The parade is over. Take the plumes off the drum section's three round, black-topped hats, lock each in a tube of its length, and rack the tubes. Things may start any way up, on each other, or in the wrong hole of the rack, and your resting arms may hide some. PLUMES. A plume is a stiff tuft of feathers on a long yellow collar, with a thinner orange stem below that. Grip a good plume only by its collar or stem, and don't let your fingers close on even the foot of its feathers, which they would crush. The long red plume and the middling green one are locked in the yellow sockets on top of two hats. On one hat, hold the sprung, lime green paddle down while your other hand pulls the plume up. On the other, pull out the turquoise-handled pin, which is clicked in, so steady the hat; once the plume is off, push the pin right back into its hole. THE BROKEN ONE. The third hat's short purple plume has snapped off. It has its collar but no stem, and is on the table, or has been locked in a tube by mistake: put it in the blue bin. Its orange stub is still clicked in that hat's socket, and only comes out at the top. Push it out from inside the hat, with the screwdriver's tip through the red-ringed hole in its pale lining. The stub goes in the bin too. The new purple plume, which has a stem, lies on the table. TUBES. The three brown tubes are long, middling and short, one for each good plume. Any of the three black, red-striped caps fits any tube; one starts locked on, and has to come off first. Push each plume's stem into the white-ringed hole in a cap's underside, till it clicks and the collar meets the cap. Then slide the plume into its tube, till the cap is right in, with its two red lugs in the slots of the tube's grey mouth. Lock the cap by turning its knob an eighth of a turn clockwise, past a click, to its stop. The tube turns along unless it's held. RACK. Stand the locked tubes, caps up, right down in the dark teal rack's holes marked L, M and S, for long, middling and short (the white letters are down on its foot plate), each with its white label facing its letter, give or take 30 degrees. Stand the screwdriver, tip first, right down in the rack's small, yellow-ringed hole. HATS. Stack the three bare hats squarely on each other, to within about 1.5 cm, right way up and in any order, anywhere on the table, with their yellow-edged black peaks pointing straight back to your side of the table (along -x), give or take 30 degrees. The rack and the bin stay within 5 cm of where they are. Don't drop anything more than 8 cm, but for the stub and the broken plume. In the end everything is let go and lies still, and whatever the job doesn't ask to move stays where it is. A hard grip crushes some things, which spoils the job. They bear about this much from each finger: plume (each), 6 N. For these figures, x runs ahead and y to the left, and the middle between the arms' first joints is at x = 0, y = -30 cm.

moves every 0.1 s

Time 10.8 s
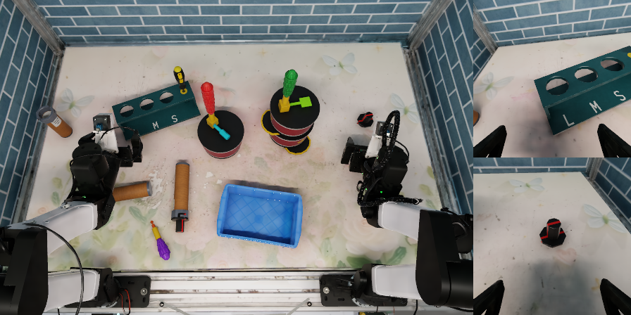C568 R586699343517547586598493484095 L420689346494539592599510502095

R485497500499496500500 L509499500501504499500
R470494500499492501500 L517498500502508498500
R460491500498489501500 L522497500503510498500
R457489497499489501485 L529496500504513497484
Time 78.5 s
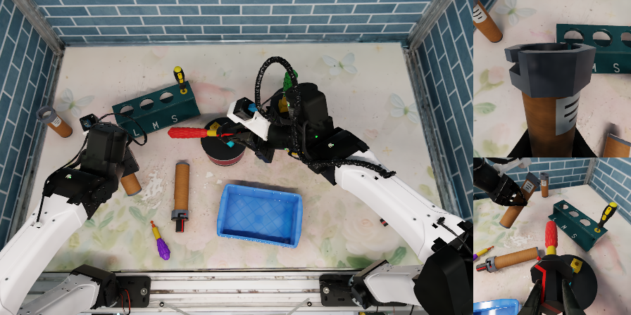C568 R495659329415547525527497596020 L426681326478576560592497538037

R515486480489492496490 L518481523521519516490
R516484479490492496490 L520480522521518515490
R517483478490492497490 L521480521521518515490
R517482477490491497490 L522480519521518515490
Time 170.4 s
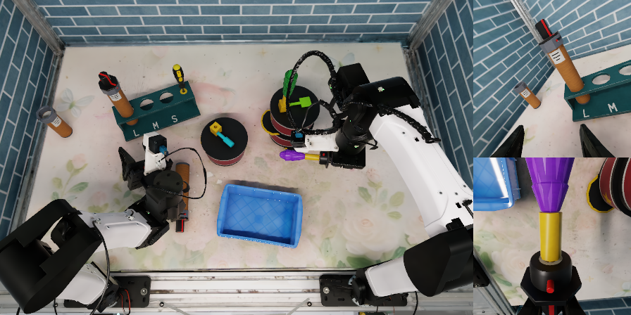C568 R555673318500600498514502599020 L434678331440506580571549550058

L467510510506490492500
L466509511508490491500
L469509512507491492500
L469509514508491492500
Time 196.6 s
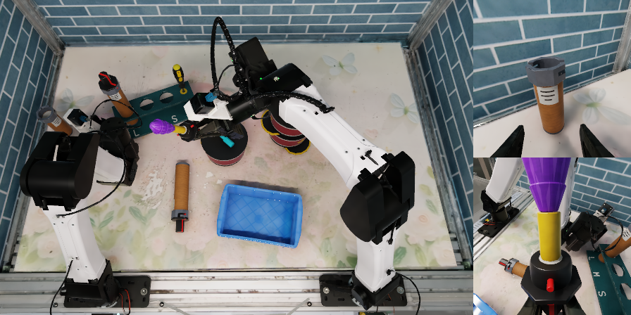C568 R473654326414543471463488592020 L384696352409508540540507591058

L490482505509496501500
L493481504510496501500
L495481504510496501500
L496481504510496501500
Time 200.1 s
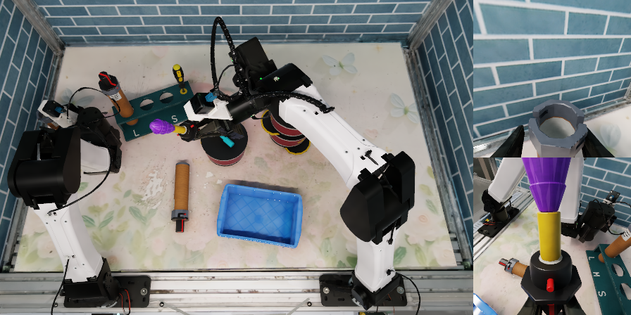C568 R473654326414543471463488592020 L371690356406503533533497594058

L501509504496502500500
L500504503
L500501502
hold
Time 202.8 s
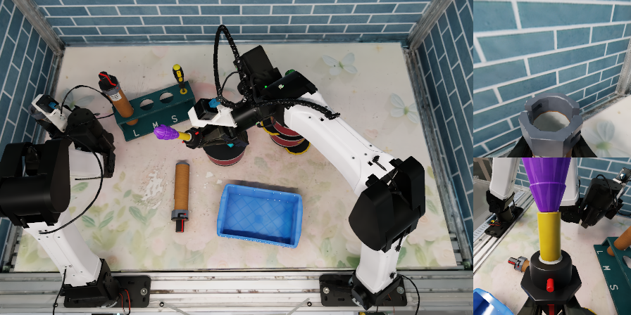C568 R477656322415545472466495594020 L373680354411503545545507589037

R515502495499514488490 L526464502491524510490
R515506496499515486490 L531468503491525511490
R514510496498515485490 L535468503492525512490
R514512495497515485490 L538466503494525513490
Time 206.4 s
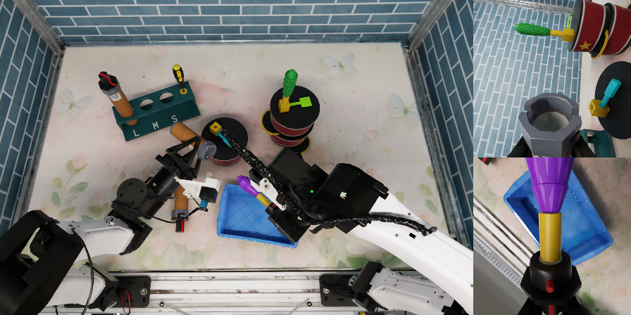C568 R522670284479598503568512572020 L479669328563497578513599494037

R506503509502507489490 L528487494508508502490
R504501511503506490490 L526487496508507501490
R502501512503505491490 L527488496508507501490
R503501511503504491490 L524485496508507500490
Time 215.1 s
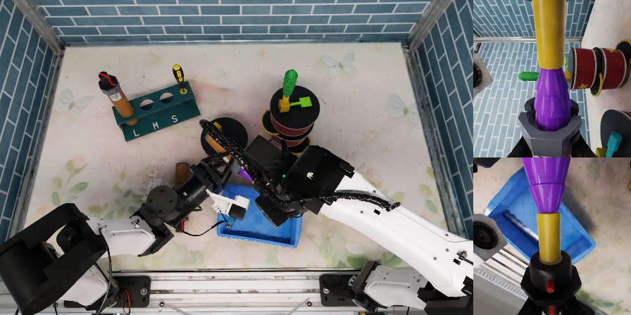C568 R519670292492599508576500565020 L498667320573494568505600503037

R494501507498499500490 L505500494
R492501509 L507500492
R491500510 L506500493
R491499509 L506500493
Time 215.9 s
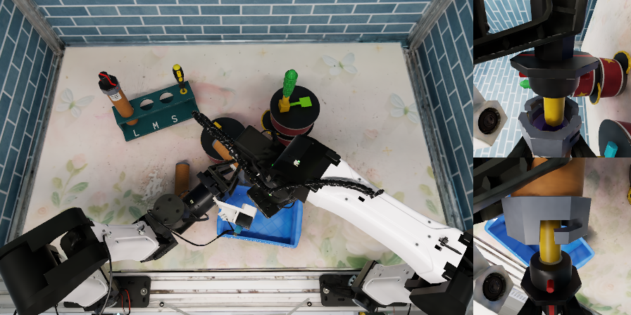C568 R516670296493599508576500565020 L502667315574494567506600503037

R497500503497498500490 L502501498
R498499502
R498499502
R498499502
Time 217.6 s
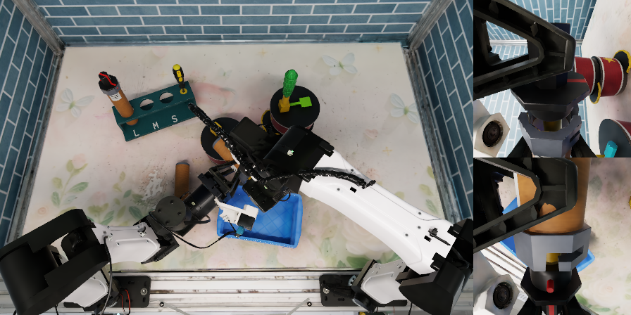C568 R513670298492600505575502566020 L503667315573494568505600503037

R499500502
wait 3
L502501498
L504500496
L503500496
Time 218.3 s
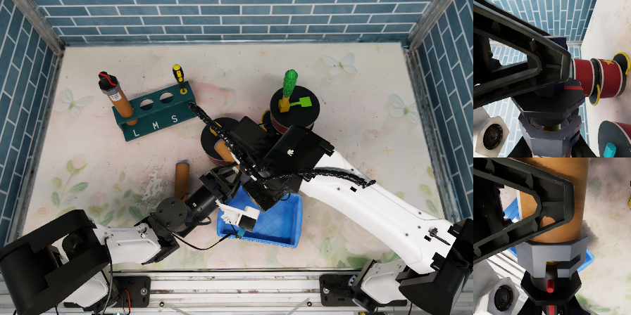C568 R513670298492600506575502566020 L504667314573494568505600503037

L503500496
L503500496
L503500497
L503500497
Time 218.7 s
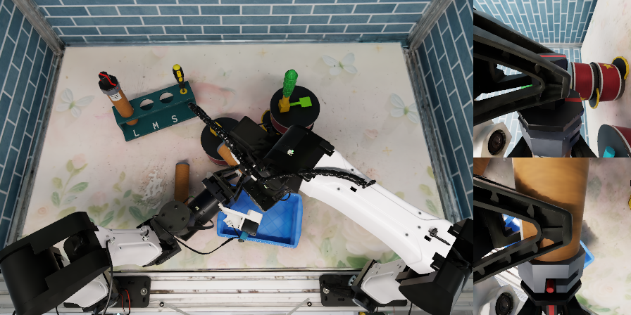C568 R513670298492600505575502566020 L505667312574494567505600503037

L503500497
L502500497
L503500497
L503500497500498500490
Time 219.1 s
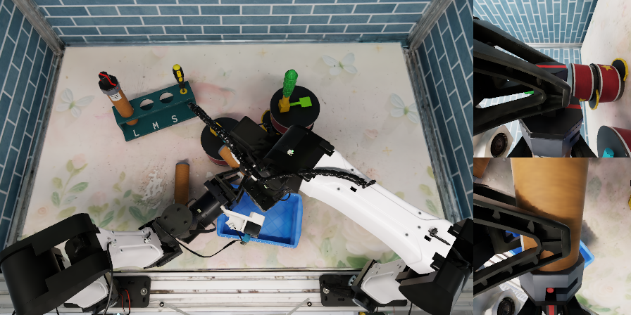C568 R514670298492600505575502566020 L506667311573494568505600503037

L503500497
L502499498
L502499498
R499499501 L500498501
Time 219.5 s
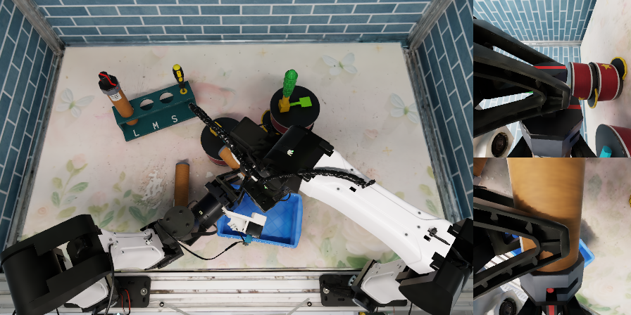C568 R514670298493600505575502566020 L506667311572495570505600503037

L498498503
L499498502
hold
hold
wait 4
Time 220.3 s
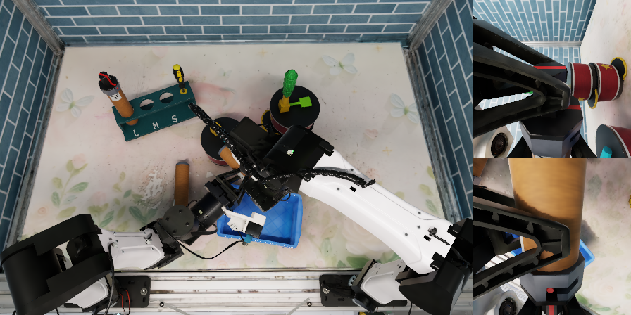C568 R514670298493600505575502566020 L506667311572495569505600503037

hold
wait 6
R498499501
R497499502
R497499502497500503490
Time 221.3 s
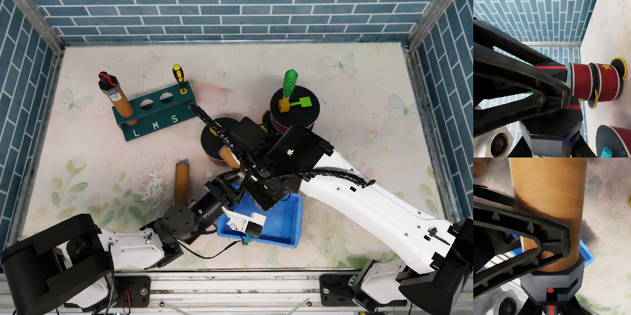C568 R514670298493600505575502566020 L506667311572495569505600503037

R497499502494500506490
R497499501492500509490
R496499500491499510490
R496500500491499511490
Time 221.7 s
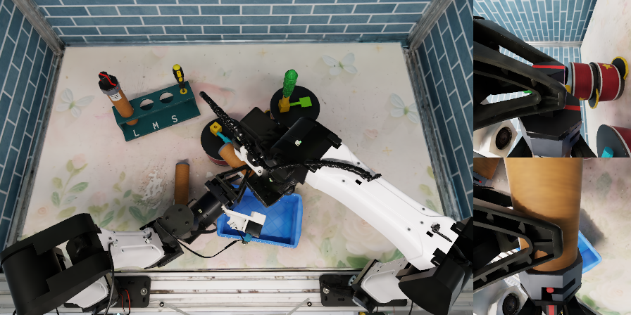C568 R514670298485599497576514564020 L506667311572494569505600503037

R496500499491499511490
R497501498491499511490
R497501497490499512490
R497501497490500512490
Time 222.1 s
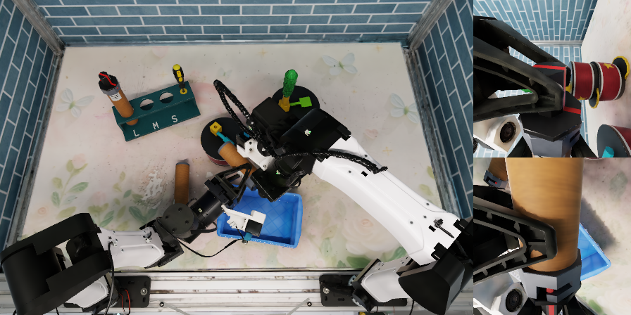C568 R513669299475596488573527563020 L506667312572494569505600503037

R497501497490500512490
R498501497490500512490
R498500497490500512490
R498500497490500512490
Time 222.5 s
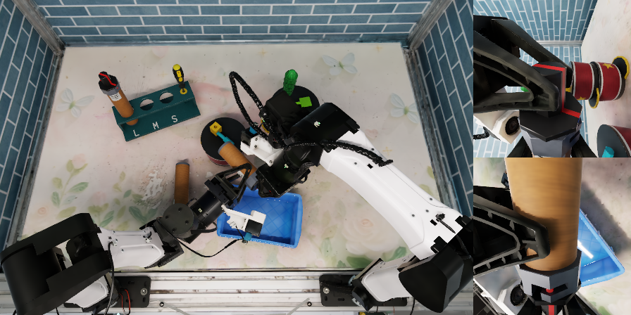C568 R513669298464591480570541558020 L506667312572494569505600503037

R498501497490499512490
R498501497489499512490
R498502497489499511490 L499502499
R498503497489499511490 L499503499
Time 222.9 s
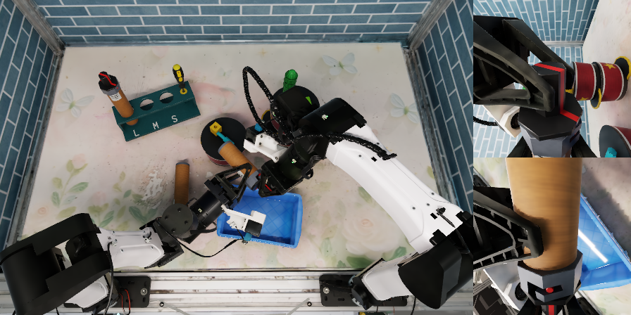C568 R513668298454584472565554554020 L506666311572493569505600504037

R498503497488499511490 L499503500
R498503497488499512490 L499503500
R498502497488499512490 L499503500
R499502497488500512490 L500502500
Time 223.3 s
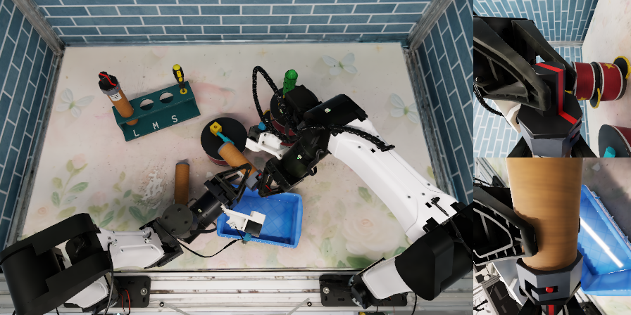C568 R512668298446576464558565549020 L506666311572494569505600504037

R499501497488500512490
R499501497487500513490
R499501497487500513490
R499501498490500509490
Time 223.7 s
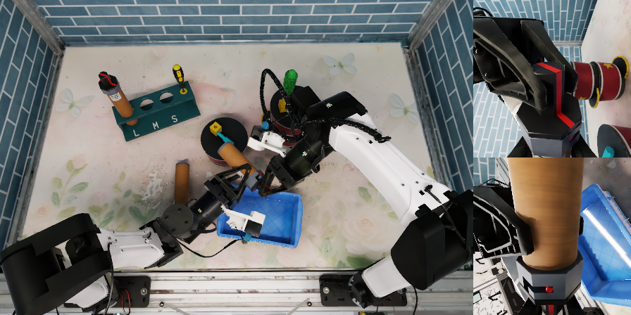C568 R512669298439567458551574543020 L506667311572495569504600503037

R499500498493500506490
R499498498494501505490 L500497499
R499497498494502505490 L500497499
R499497498493502505490 L500497499
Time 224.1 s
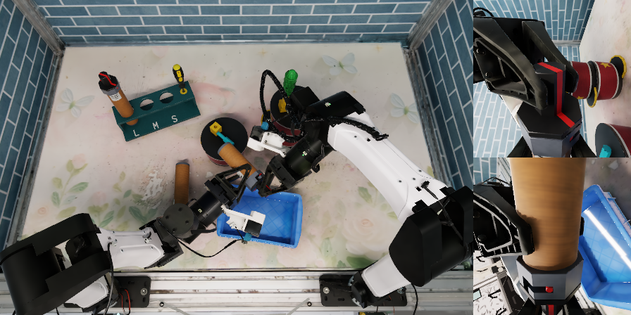C568 R512669298438566457550575544020 L506668312572496569504600502037

R499497497493502504490 L500497499
R499497497493502504490 L500497499
R499497497493502504490 L500496499
R499496497493502504490 L500496499
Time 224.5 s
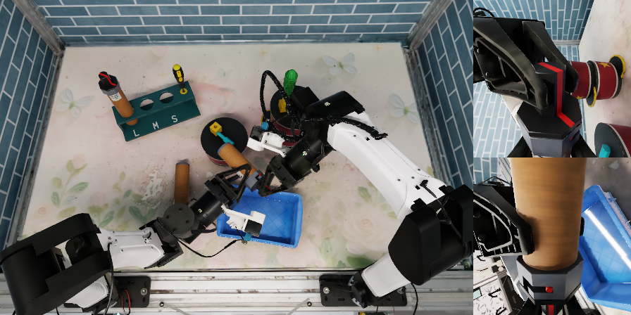C568 R512670298438565456549575544020 L506668312572496570503600502037

R499496497494503504490 L500496499
R499496497494503503490 L500495499
R499496497494503503490 L500495499
R499495497494503503490 L500495499502500497490
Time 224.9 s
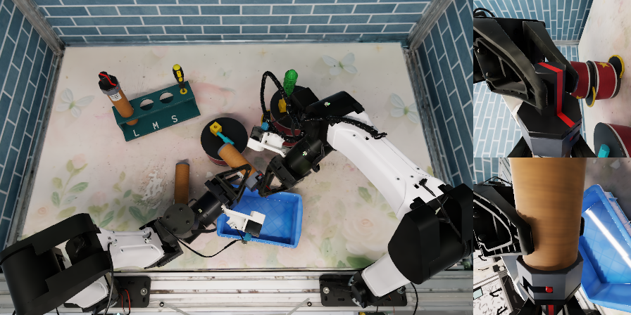C568 R512670298438565456549576543020 L506668312572497570503600502037

R499495497494502503490 L500495499502500497490
R499495497495502503540 L500495499502500497490
R499495497494503503540 L500495499502500498490
R499497496495502501530 L500497501
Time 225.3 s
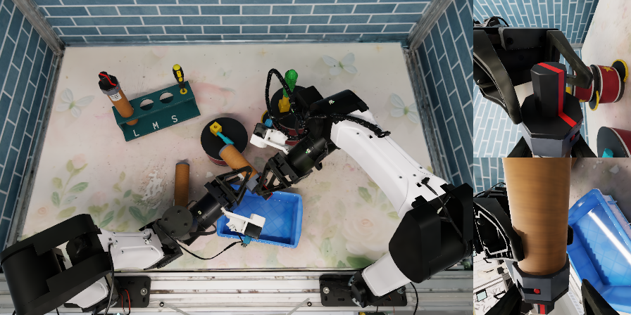C568 R512669299434562457547578540059 L506666310573493568506600503037

R498500493496499500506 L498501505
R499501493497499498500 L498503505
R500502493498498498500 L498504505
R501502494498499498500 L498503505
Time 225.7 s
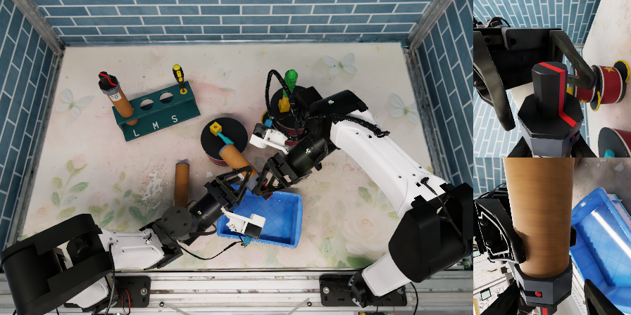C568 R512668298434560456547580538063 L506666310573493568506600504037

R501502496 L498503505
R501502498 L499502504
L500502503
R502498500 L500502502
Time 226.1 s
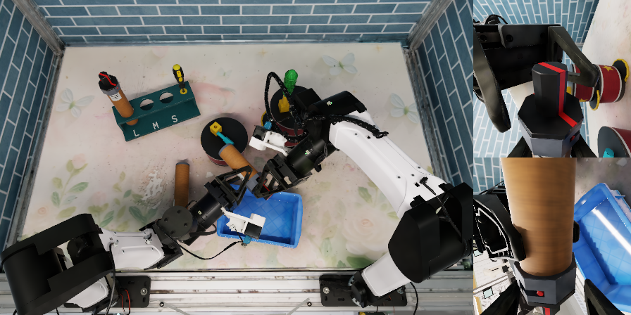C568 R512669297434560455547580537063 L506667310573493568505600504037

R504495499502499499500
R506495498
R509494498503499499500
R511494498504499499500
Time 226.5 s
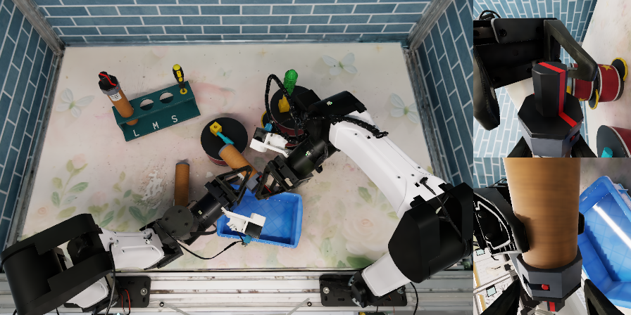C568 R512668296435560453548580535063 L506667310573494569505600503037

R513493497505498499500
R516493497506498499500
R518492496507498499500
R521492494507498499500
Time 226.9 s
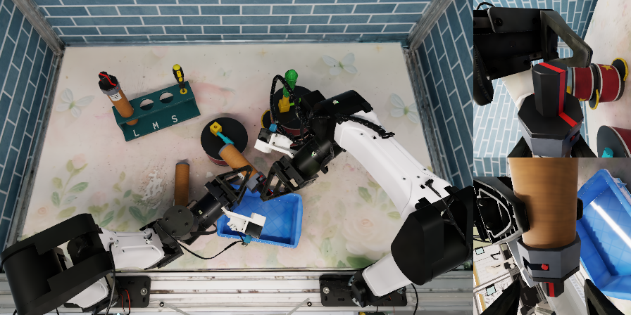C568 R515667295435560453548580536063 L506667310573494569505600504037

R523492492507498498500
R527492490507497497500
R529492488507497497500
R523494490506497498500 L487502506497497496490
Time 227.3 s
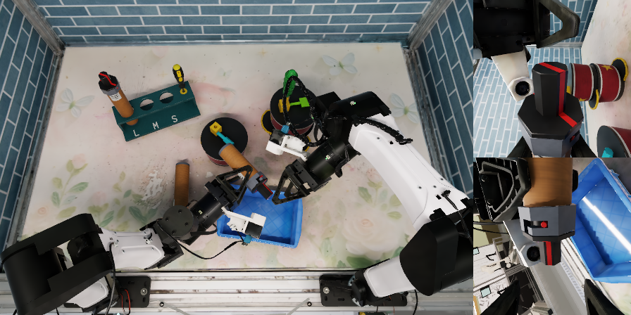C568 R522665293436562456549578539063 L506667311572494569505600503037

R516496492504497498500 L473504512494493492490
R510497493503497498500 L466506514492491490490
R508498494502498497500 L461506516491489487490
R508498494501498497500 L460502517490488484490
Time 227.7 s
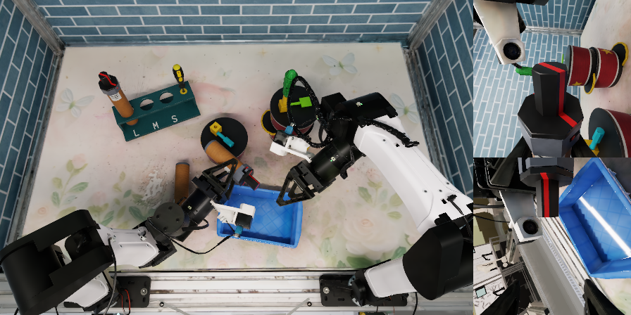C568 R523665293436564456548577542063 L497669316565495576511599497037

R508497494501498497500 L468499513492491486490
R507497494 L468497515492490484490
R505496494 L468496517492490482490
R504497494 L464495522491488479490
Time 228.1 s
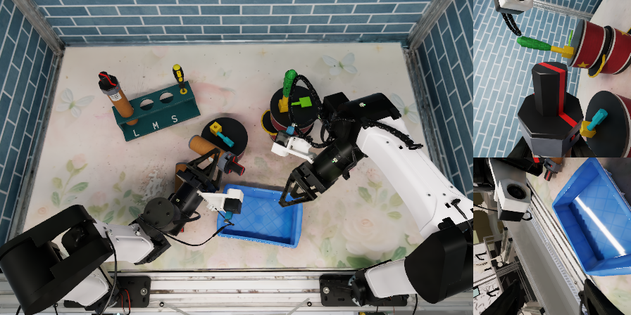C568 R524665293438566458548575545063 L488669323555493584525596492037

R503497494497500499500 L463496524490486478490
R502498495496500499500 L465498524489487478490
R502497494496500499500 L467498524490487477490
R501497494496500499500 L469497526490487477490
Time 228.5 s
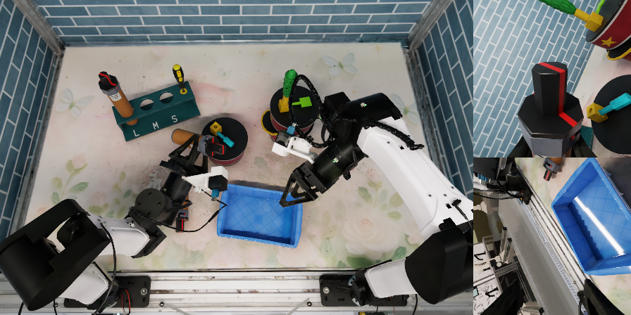C568 R524665293438566458548575546063 L477668331539492592545588488037

R501497494496500499500 L472498527490487477490
R501497494496500499500 L473500527490487477490
R501497494496500499500 L474503526489487477490
R501497494496500499500 L475505525489487478490
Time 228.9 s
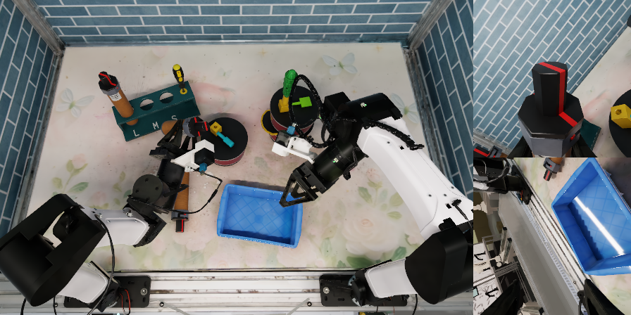C568 R524665293438566458548575546063 L469666340524492597565575490037

R501497494496500499500 L476506525488487478490
R502497494496501499500 L477507524488487478490
R502497494496501499500 L477508523488487478490
R502498494496501499500 L479508521488487478490
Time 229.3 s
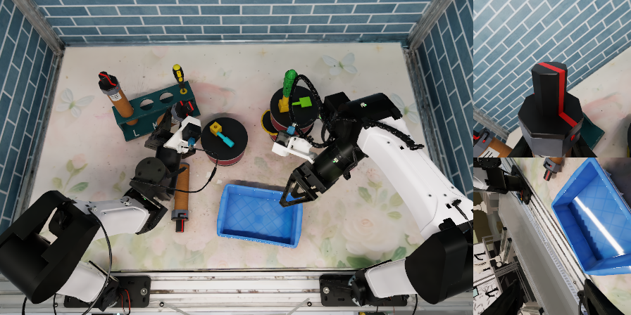C568 R524665293438566458548575546063 L463666348510498600581558494037

R501498494496500499500 L480507519488487479490
R501498494496500499500 L481506518488486479490
R502498494496500499500 L481505517489486479490
R502498494496501499500 L481504516489485479490
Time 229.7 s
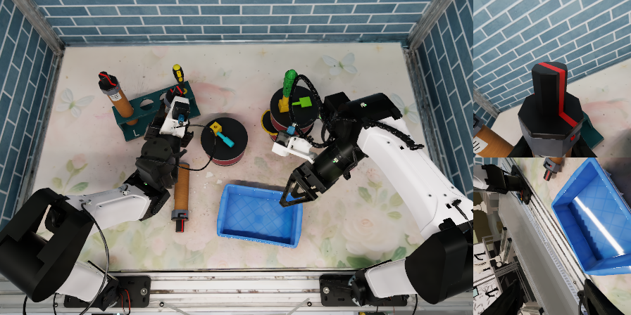C568 R524665293438566458548575546063 L459667355497507600591540500037

R502498494496500499500 L481504515490484479490
R502498494496500499500 L482505515490483479490
R502498494496500499500 L482507515490483479490
R502498494496500499500 L483512516490483481490
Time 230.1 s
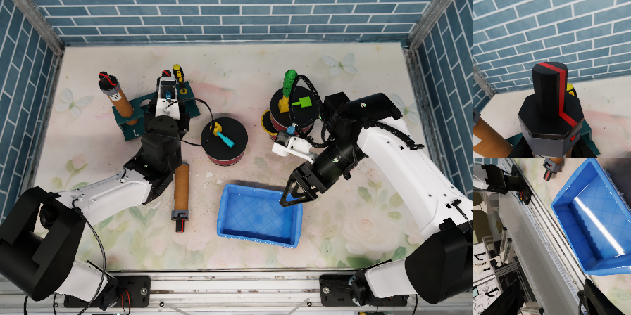C568 R524665293438566458548575546063 L455665362485515598597519512037

R502498494496500499500 L484517515490484484490
R502497494496500499500 L487521511491486488490
R502498494496500499500 L488520507492488491490
R502498494496500499500 L489516505494490492490
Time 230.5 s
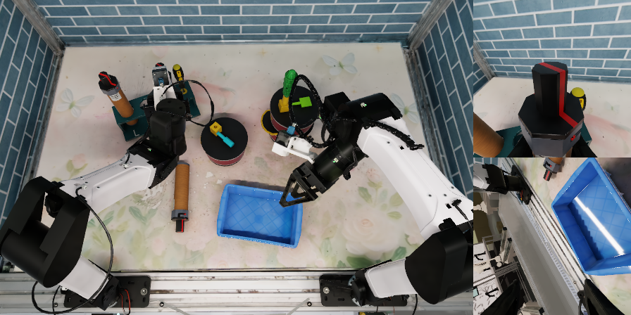C568 R524665293438566458548575546063 L453668367476524594597507523037

R502498494496500499500 L490512505495491494490
R501498494496500499500 L490510506496492494490
R502497494496500499500 L491509506496492495490
R502498494496500499500 L491509505496492496490
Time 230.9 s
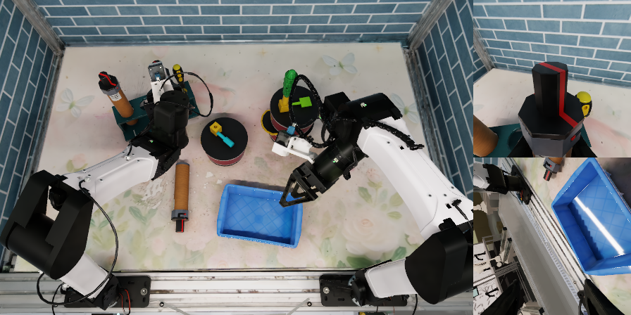C568 R524665293438566458548575546063 L452669370473527592596500528037

R502498494496500499500 L491508503497493497490
R502498494496500499500 L492507500497495499490
R502498494496500499500 L492507498497496500490
R501498494496500499500 L493505498498497501490
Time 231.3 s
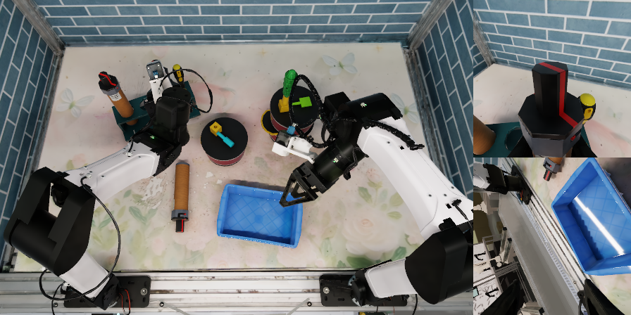C568 R524665293438566458549575546063 L452670370471529591595497531037

R501497494496500499500 L494504498498497502490
R501498494496500499500 L494504499498497502490
R502498494496500499500 L495504499498498502490
R502498494496500499500 L496502499
